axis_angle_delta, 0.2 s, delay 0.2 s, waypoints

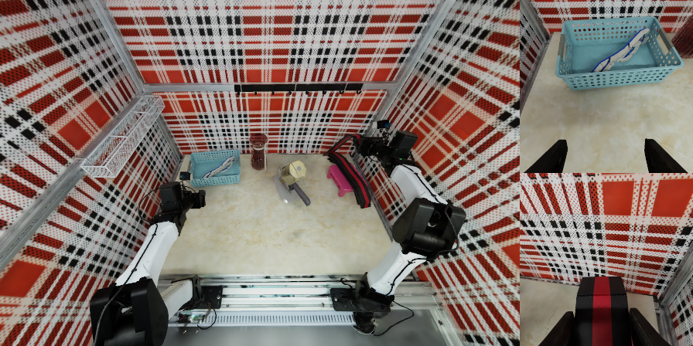R 572 -394 292, 93 24 -27, 23 -97 -7, 49. L 362 350 167, 81 1 -59, 2 -100 1, 70. Camera -43 58 798, 64 1 -77, 1 -100 0

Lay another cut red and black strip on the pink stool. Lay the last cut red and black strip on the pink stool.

right position: -3.0 -1.0 0.0; rotation: -0.36 -0.78 0.51 7.1; gripper: 3.6
left position: 0.0 0.0 0.0; rotation: 0.87 0.43 -0.24 0.1; gripper: 7.0
